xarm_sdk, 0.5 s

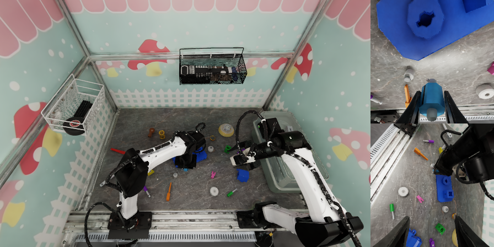R 189 -161 269, 10 68 -72, 86 30 41, 63. L 230 40 89, -2 0 -100, -11 -99 1, 30. Camera -115 47 883, 63 -1 -78, -1 -100 0
right.set_servo_cartesian([188.7, -160.8, 269.3, 150.5, -34.0, 126.9])
right.set_gripper_position(575)
left.set_servo_cartesian([229.6, 40.1, 89.3, 179.7, 1.0, -6.2])
left.set_gripper_position(270)

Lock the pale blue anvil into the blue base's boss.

right.set_servo_cartesian([188.7, -160.8, 269.3, 150.4, -34.1, 127.0])
right.set_gripper_position(582)
left.set_servo_cartesian([268.4, 37.9, 105.4, 180.5, 0.9, 18.5])
left.set_gripper_position(158)
